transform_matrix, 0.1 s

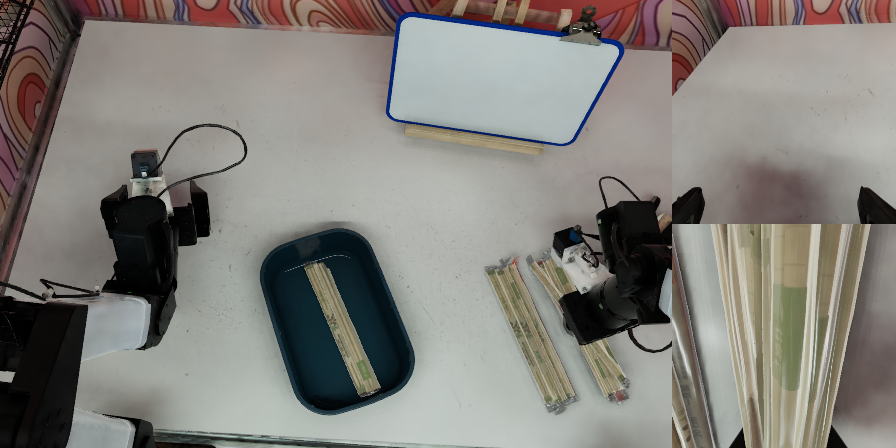R 234 -286 19, 5 -1 -100, 38 -92 2, 37. L 370 331 74, 87 24 -42, 21 -97 -11, 91. Camera -14 58 838, 42 2 -91, 7 -100 1
right matrix: 0.923 0.382 0.047 0.234 0.382 -0.924 -0.006 -0.286 0.041 0.023 -0.999 0.019; gripper: 0.037
left matrix: 0.436 0.214 0.874 0.370 -0.008 -0.970 0.241 0.331 0.900 -0.112 -0.421 0.074; gripper: 0.091

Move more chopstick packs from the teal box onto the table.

right matrix: 0.915 0.397 0.072 0.239 0.396 -0.918 0.030 -0.279 0.078 0.001 -0.997 0.017; gripper: 0.060
left matrix: 0.435 0.214 0.875 0.370 -0.008 -0.970 0.241 0.331 0.900 -0.112 -0.420 0.074
